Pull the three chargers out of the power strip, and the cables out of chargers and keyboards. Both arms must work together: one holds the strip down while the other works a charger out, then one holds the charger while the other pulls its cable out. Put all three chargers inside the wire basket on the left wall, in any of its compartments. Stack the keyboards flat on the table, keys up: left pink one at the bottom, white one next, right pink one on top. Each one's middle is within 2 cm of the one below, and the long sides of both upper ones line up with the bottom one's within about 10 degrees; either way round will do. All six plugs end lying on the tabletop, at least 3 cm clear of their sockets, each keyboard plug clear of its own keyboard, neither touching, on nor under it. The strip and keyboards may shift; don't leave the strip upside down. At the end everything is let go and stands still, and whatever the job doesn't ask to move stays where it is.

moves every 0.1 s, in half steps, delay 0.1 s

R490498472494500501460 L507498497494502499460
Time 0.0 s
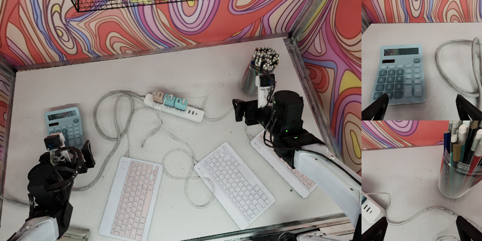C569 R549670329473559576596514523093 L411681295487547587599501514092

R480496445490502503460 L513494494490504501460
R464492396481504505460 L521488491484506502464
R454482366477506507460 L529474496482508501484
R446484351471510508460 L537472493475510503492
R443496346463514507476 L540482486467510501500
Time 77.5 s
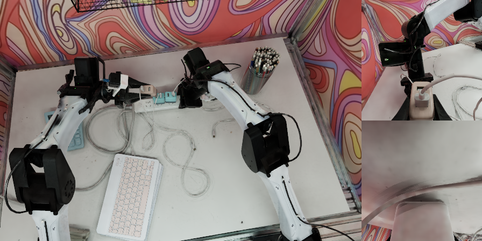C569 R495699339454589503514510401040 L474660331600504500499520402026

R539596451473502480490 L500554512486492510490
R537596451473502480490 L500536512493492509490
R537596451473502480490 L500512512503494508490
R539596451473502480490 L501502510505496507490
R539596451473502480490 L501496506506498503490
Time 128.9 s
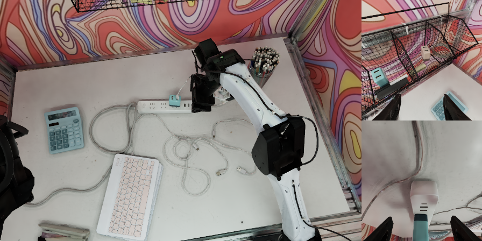C569 R506689336465594500503501400078 L392612276418536545549503587057

R483556490496490487500 L615560613514608498500
R492546483495496491500 L624560621516616498500
R493542491 L633560618519620497500
R493534495 L637552614521622497500
R490522497 L638546608523622497500
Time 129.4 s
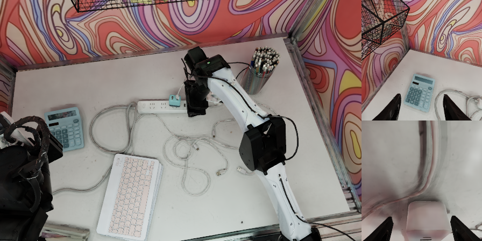C569 R504699335472596496508498400078 L410632292461539583590500543057

R490516497 L643550605523624497500
R491516495 L646556597523626497500
R493514493498498500460 L647552588523626495500
R493514493498498500460 L648546580525626495500
R493518491498498498460 L645538573527626494500
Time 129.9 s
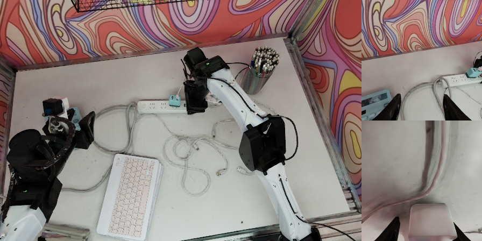C569 R503700336472596498508500400050 L432653311523539589597494477057

R495522491496500497460 L639524572533626493500
R497522492496500497461 L632526565534626491500
R497520492496498497461 L628538552527624492500
R497520492 L626556536521618491500
R495520491 L625576518511612492500
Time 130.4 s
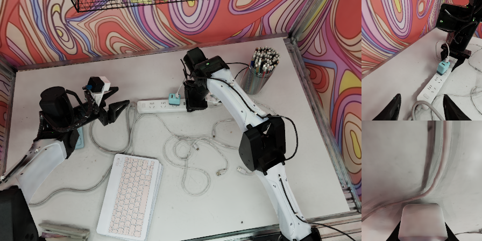C569 R503700336471596498508500400041 L454665332576531557560499420057

R495520491 L618588494501596490500
R497520492 L602594478493580489500
R497520492 L574582462488560488500
R495520491 L552564463486544488500
R497522492 L526540461484530488500
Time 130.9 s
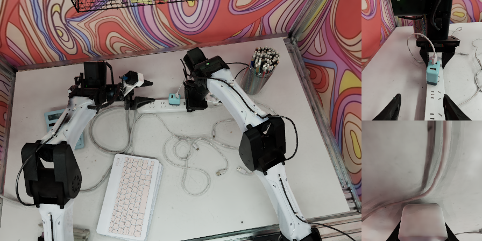C569 R503700336471596498508500400041 L474680340594531516514507401057

R495520491 L511520463484518486500
R495520491 L503512468486512486500
R497520492 L500510472486508486500
R497522492 L499508478488508486500
R497520492 L501508480488506486500
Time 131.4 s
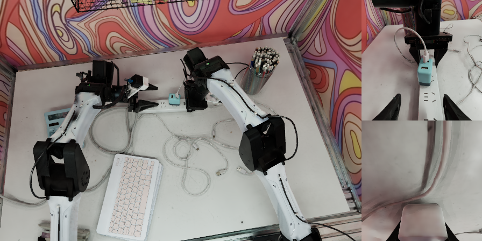C569 R503700336471596498508500400041 L477683337595531507506505400057

R497520492 L502506484490506486500
R495520491 L502506488492504489500
R497520492 L501506492493502493500
R497520492 L501504496
R497520492 L500504498
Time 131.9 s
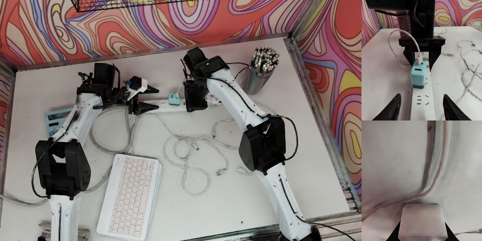C569 R503700336471596498508500400041 L477683335597525503503500400057

R497520492 L500504500
R497520492 L498506500
R497520492 L500504500
R495520491
R497522492
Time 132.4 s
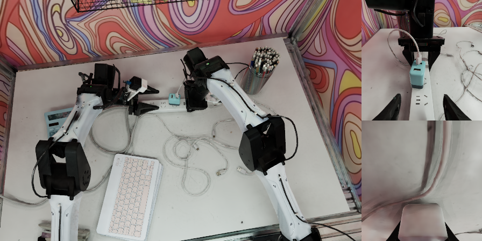C569 R503700336471596498508500400040 L478683335597525503503499400057

R497520492
R497520492 L499498504
R495520491
R504536486493500495490 L525500510504504501500
R510550483491500493490 L552500517504508501500
R517564478488500488490 L566504519504506503500
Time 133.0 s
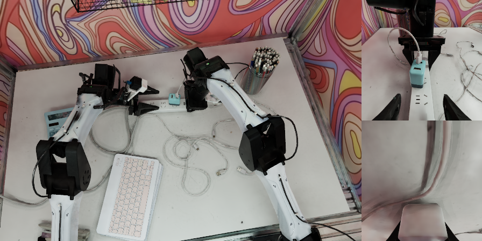C569 R503700336471596498508500400040 L478684335597525503503499400057

R524578475484500486490 L578506509500506502500
R529592470482500483490 L572506502
R535604467478502481490 L562508507
R535604467478502481490 L535510511
R535602467478500481490 L514504512
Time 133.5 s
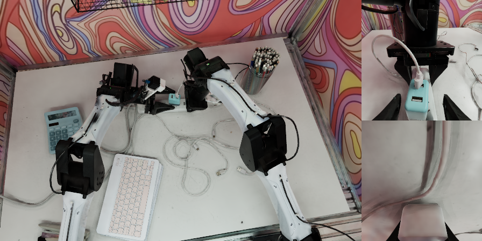C569 R503700336471596498508501400040 L492686336597525498498498400057

R535602467478500481490 L502492514506496501500
R535602467478500481490 L501494510
R535602467478500481490 L501496508
R535602467478500481490 L501494508
R535602467478500481490 L499494506
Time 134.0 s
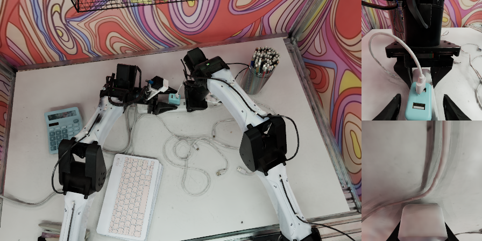C569 R503700336471596498508501400040 L493687336597525499499498400057

R535602467478500481490 L499494504
R535602467478500481490 L500494502
R535602467478500481490 L500494502
R535602467478500481490 L500494500
R535602467478500481490 L500492500
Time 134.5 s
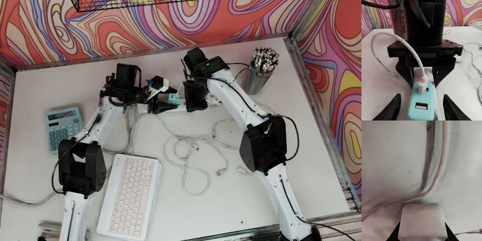C569 R503700336471596498508501400040 L493687337597525500500499400057

R535602467478500481490 L500494500
R535602467478500481490 L500494500
R535602467478500481490 L500494500
R535602467478500481490 L500494500
R535602467478500481490 L500494500
R535602467478500481490 L500494500
R535602467478500481490 L500494500
R535602467478500481490 L500494500
R535602467478500481490 L500494500
R535602467478500481490 L500494500
R535602467478500481490 L500494500
R535602467478500481490 L500494500
R535602467478500481490 L500494500
R535602467478500481490 L500494500
R535602467478500481490 L502494500
R535602467478500481490 L500494500500500500460
R535602467478500481490 L500494502500500500460
R535602467478500481490 L500494502502500500463
R535602467478500481490 L500494500500500500474
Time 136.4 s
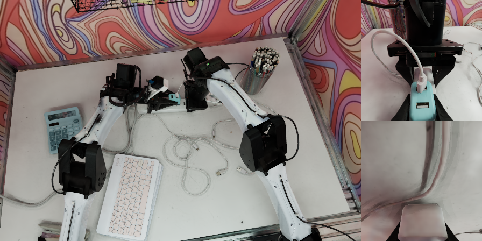C569 R503700336471596498508501400040 L493687337597526500500499400027

R535602467478500481490 L500494500500500500475
R535602467478500481490 L500494500500500500475
R535602467478500481490 L502486500502502498490
R535602467478500481490 L502478500505504497490
R535602467478500481490 L502454498512508490490
R535602467478500481490 L505428495519512482490
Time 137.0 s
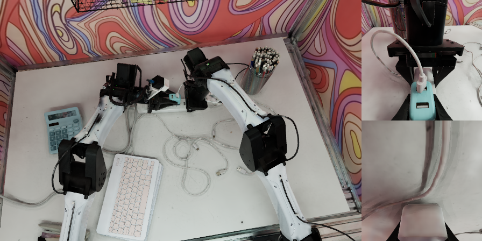C569 R503700336471596498508501400040 L493687337596527500500499400027

R535602467479500479490 L509414493521514477490
R535602467479500479490 L509402491524516475490
R535602467479500479490 L509394491526518473490
R535602467479500479490 L509384491528520472490
R535602467479500479490 L510378489531520470490
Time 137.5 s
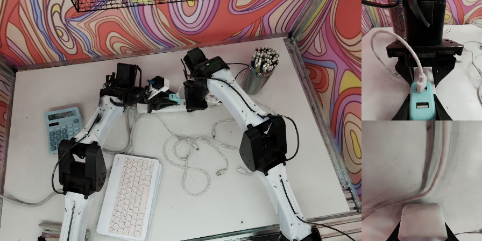C569 R503700336471596498508501400040 L493687337596527500500500400027

R535602467479500479490 L512372490531520468490
R535602467479502479490 L512368490533522468490
R535602467479500479490 L512364490535522467490
R535602467479500479490 L512358490535522467490
R535602467479500479490 L512354490535524465490
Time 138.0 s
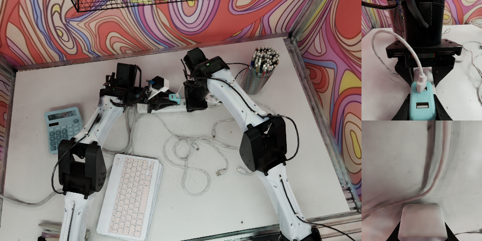C569 R503700336471596498508501400040 L493687337596527500500500400027

R535602467479502479490 L512350490537524465490
R535602467479502479490 L512346490538524463490
R535602467479500479490 L512346490538524463490
R535602467479500479490 L512346490540524463490
R535602467479500479490 L512346488540526463490
R535602467479500479490 L510346487542526463490
R535602467479500479490 L510346487541526465490
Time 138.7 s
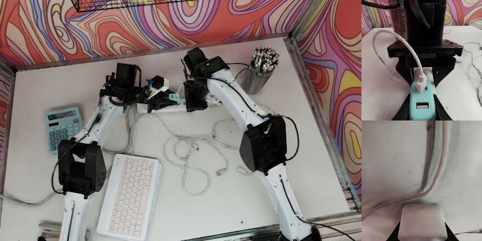C569 R503700336471596498508501400040 L493687337596527500500499400027

R535602467479500479490 L512346488541526465490
R535602467479500479490 L512350488539524465490
R533602466478500481490 L506402489528516476490
R533602466478500481490 L502508488499508492490
R533602466478500481490 L502604500473500504490
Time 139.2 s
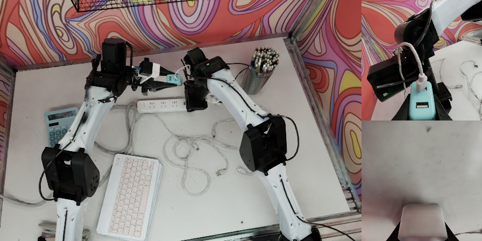C569 R503700336471596498507501400040 L494651336599508493490533406027

R533602466478500481490 L503644510460494512490
R533602466478500481490 L503634510464492513490
R535602467478500481490 L501600508472492512490
R533602466478500481490 L501554508487494508490
R533602466478500481490 L501514508497496504490
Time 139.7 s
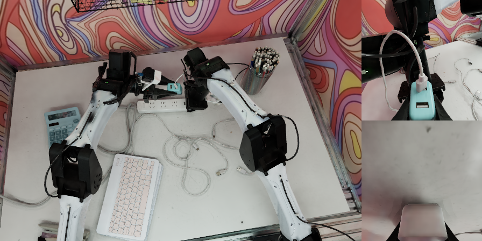C569 R503700336471596498507501400040 L494666335599510491490518402027

R533602466478500481490 L501494506
R533602466478500481490 L501490504
R533602466478500481490 L501490504506500499490
R533602466478500481490 L502490502506500499490
R533602466478500481490 L502490502
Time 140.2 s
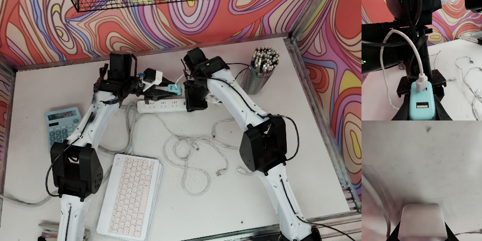C569 R503700336471596498507501400040 L494668336599511493491516402026

R533602466478500481490 L502490500
R533602466478500481490 L500492500
R533602466478500481490 L500494500
R533602466478500481490 L500494498
R533602466478500481490 L500494498
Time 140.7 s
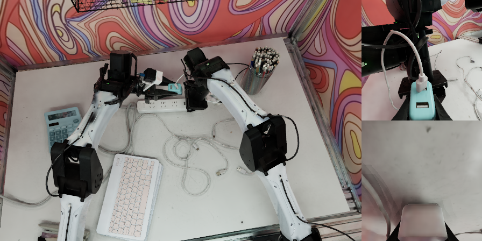C569 R503700336471596498507501400040 L494667336599511493491518402026

R518562484489500490490 L492492489506496501490
R504520503500500500490 L483490477514492504490
R504508503 L471480466523488505490
R504498501 L460456466540484504490
R504494501 L455442463554480504490
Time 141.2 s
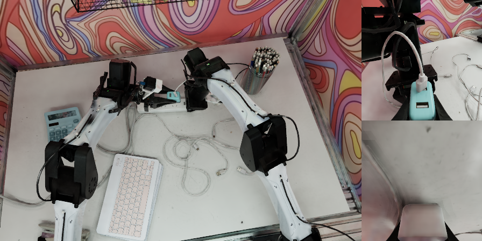C569 R503700336471596499507501400040 L493671330599514495493516402026

R504490501 L448444464560478504490
R504488501498498500525 L442450470562476507490
R504488501500498500525 L439456471562474507490
R510474501500498500523 L440462467560474506490
R514462502 L442462466557474508490
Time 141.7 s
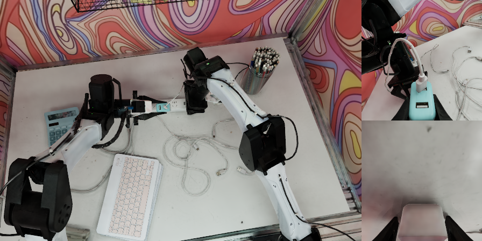C569 R503700336471596498508500400063 L486666320598517509502538407026

R524430499504492501500 L442460466557474508490
R531406496508486501500 L442458466559474508490
R533378480514478504500 L444460466557474508490
R534342475523472509500 L446464468555476508490
R508318443541470526500 L451466473550478507490
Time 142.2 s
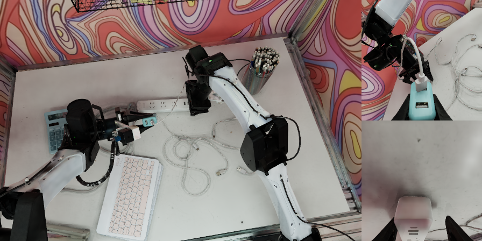C569 R506694333473596494515498401064 L475662307594516529513563423026

R479316420557470542500 L455470477545480508490
R453332402565470554500 L460472482539482508490
R419338418574470565500 L464474485533484507490
R404348424575470569500 L473480494526488504490
R408354422573470569500 L480486501518490503490
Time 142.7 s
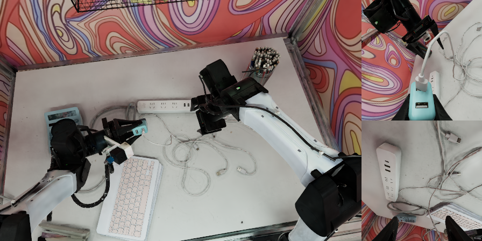C569 R506670308456589510530525408064 L469658301591512540516577439026

R410356425569474568500 L485490506512492502490
R407352430569474568500 L487494504508492503490
R396378461561478565475 L487496504506494503490
R389406488556480560475 L488498502506494503490
R401430512545486551486 L490498503504496501490
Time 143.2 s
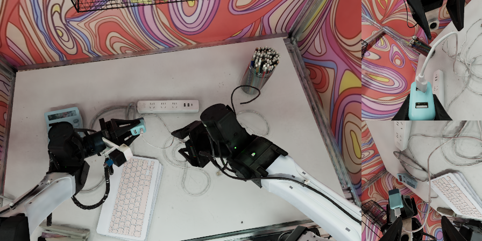C569 R492656289428565525532563429046 L468657301590511542517581443026

R416442520538490544500 L492498501
R444444522529494534500 L496496501
R465442519522498527500
R480442513517498521500
R486446510514498518500
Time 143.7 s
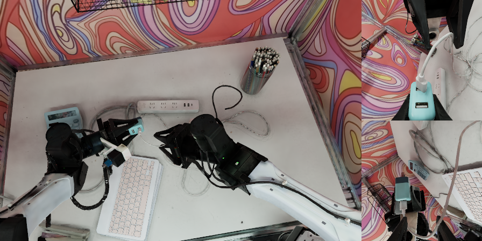C569 R481655290418550529525576440039 L467657302589510544518582445026

R489454507512498516500
R489456507510498514500
R491460505508500511500
R496468501507498509500
R496472501505498507500
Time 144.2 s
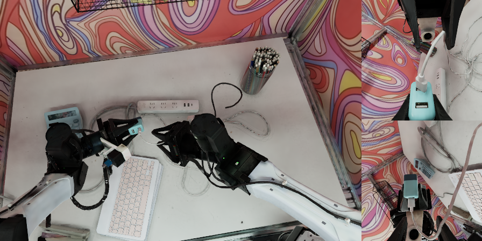C569 R479652292416546531522579442039 L467657302589510544518582445026

R498476500503498505500
R500480500
R500482500
R500486500
R500492502
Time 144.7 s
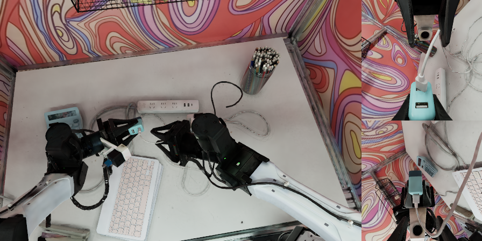C569 R479649291415543531520580444039 L467657302589510544518582445026

hold
R502504500
R502506500
R502506500
R502506500
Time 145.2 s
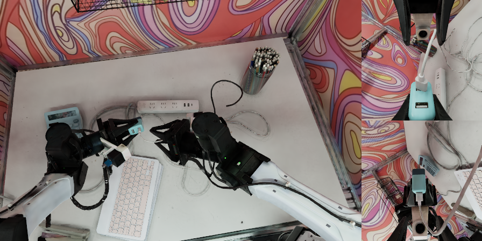C569 R479648291415542531520580444039 L467657302589510544518582445026

R500504500
hold
hold
R480504509502502500500
R459508516
R446514523
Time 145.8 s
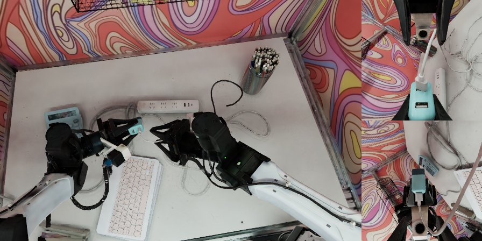C569 R478648292415542531520581444039 L467657302589510544518581445026

R442530524
R452536524
R456534522
R469522518
R480516513
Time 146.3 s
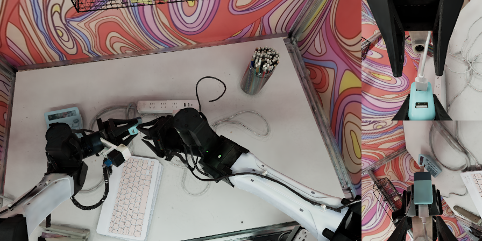C569 R469650295414543529521580445039 L467657302589510544518581445026

R491514509502504500461
R493514509502504500461
R491512509502504500484
R493510509502504500488 L505504497
R497510510502504500488 L507502497
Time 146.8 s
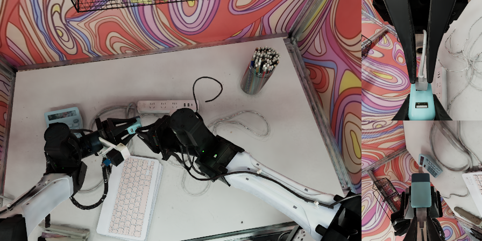C569 R467651295414542530521581445013 L466656302589510545519582445026

R499510508500504498488 L505502497
R502498498500500500490 L500510502498500502490
R504488488502498502490 L495518507496496501490
R504468472503492507490 L481532522493490503490
R506450456505486511490 L467548536489484505490
R506434444504482515490 L457560544485480506490
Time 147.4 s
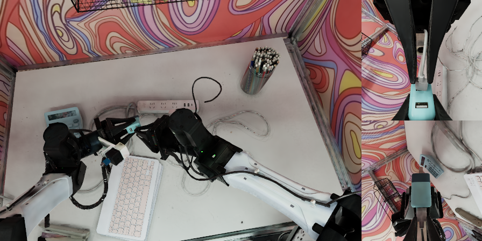C569 R467652295414542530520581445013 L465657303588510546519581445026

R507416434506478517490 L450570554483474506490
R504404430507476521490 L439574562481466507490
R503394424509472523490 L430582569479458509490
R500396425509472523490 L428582569477456509490
R505426448506480517490 L453556544483470506490
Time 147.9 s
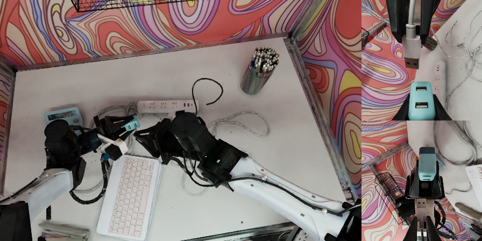C569 R467644290411537527518583448013 L461663307586513549521579443026

R507476467499486506490 L478526525493484505490
R506498473496488499490 L485518520497488504490
R506498475496488499490 L487516518497490504490
R506498475496490499490 L490516517497492504490
R507500477496490499490 L492514513498494502490
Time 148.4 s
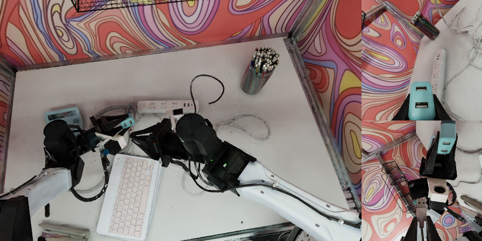C569 R467638287408531524516585451013 L458666310582517555524577441026

R508498483498494500490 L495514509
R506496489 L497510504
R505496497
hold
L500496500
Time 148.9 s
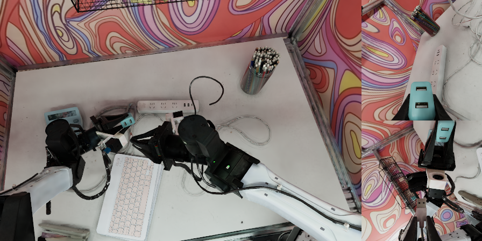C569 R467638285407531520518585450013 L457669311580518557525577441026

L500496500
hold
hold
hold
hold
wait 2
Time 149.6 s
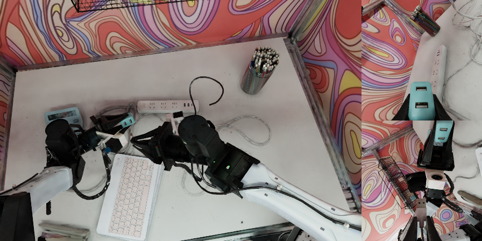C569 R468638284407532520518585450013 L457668311580518557525577441026

hold
R526504504511496493490 L483490504499490494490
R553506508520490489490 L467480507500478488490
R600514510535478479490 L440466510499458480490
R630520512547470470490 L422456509498442471490
R654548500558458462490 L413430502499430465490
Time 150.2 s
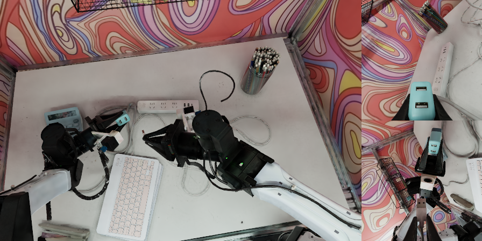C569 R478639287409535521525588460013 L452667312574515565535574443026

R660578482565450455490 L409398499505422462490
R664604469568442449490 L408378491510418461490
R663614464568440447490 L407376487510414459490
R661610462570436447490 L408388481506414456490
R661606462570434449490 L406400477502412454490
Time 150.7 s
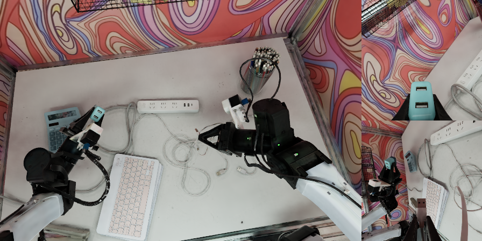C569 R513652290417552521554584505013 L437650310540501592570564469026

R661602460572432450490 L407416475497412453490
R665602461572432450490 L401430472491412452490
R669604461574430450490 L397440469489410452490
R671606464574430450490 L395438469488410454490
R666606467572430450490 L396434465490408454490
